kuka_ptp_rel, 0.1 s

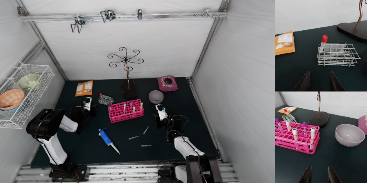R joints 7 70 21 23 -25 -8, 331 -194 121, 76 52 -40, 55 -83 -4, 31. L joints -3 108 27 63 9 5, 426 256 59, 93 -21 -30, -22 -97 -3, 37. Camera -112 -110 876, 64 5 -77, 6 -100 -1

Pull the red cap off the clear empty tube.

R: PTP_REL {A1 1.96, A2 -0.95, A3 1.24, A4 -2.01, A5 -1.76, A6 -1.09}
R: GRIP(29.6)
L: PTP_REL {A1 0.11, A2 0.23, A3 0.29, A4 0.02, A5 0.47, A6 0.25}
L: GRIP(36.4)
